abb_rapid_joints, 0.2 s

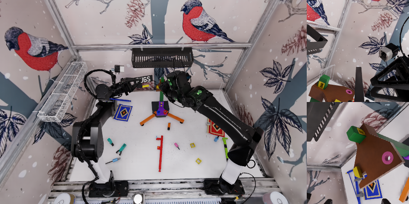R joints 45 103 116 -46 21 74, 398 0 372, 81 30 -51, -26 -59 -76, 45. L joints -2 102 73 65 67 -55, 424 133 402, 29 -93 22, -91 -20 36, 8. Camera -126 65 876, 65 -1 -76, -2 -100 -1
T_ROB_R: MoveAbsJ [45.2,102.7,115.9,-46.5,21.3,74.1], vmax, fine, tool0;
T_ROB_R: g_MoveTo 45.0;
T_ROB_L: MoveAbsJ [-1.6,101.7,72.9,64.6,67.0,-55.4], vmax, fine, tool0;
T_ROB_L: g_MoveTo 7.8;

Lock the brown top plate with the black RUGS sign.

T_ROB_R: MoveAbsJ [45.1,103.8,116.7,-43.4,24.3,72.6], vmax, fine, tool0;
T_ROB_R: g_MoveTo 45.2;
T_ROB_L: MoveAbsJ [-2.0,113.9,87.9,71.5,70.6,-58.6], vmax, fine, tool0;
T_ROB_L: g_MoveTo 0.5;
